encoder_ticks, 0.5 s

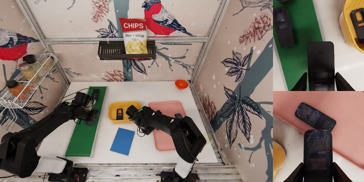R joints 46 98 67 -58 26 96, 266 -140 81, 31 -29 -90, -78 -63 -7, 46. L joints -13 78 56 -45 -1 -2, 303 234 119, 38 -6 -92, -20 -98 -2, 46. Camera -131 -86 847, 68 4 -74, 4 -100 -1
2572,3164,2813,1394,2344,3140,46,1898,2933,2684,1540,2036,2030,46

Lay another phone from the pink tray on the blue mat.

2718,3218,2863,1353,2341,3215,35,1939,3081,2796,1580,2042,1996,35
